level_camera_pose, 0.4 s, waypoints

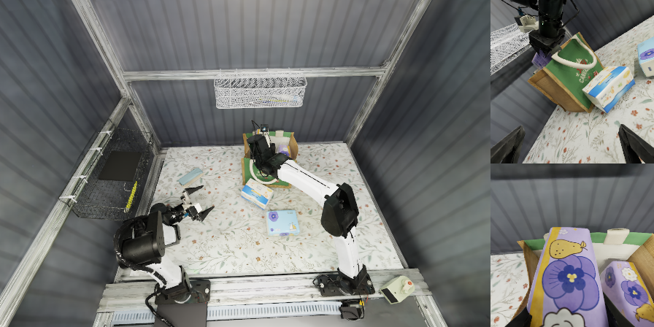R 69 654 628, 6 43 90, 100 1 -7, 47. L -172 733 406, 84 -2 54, 42 65 -63, 90. Camera 903, -1 78 62, 100 1 0
R517663407506543590600501493047 L457683351584498554542565437090

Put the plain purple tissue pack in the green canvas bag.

R517664407506542591600501493034 L455683350583498555543565437090
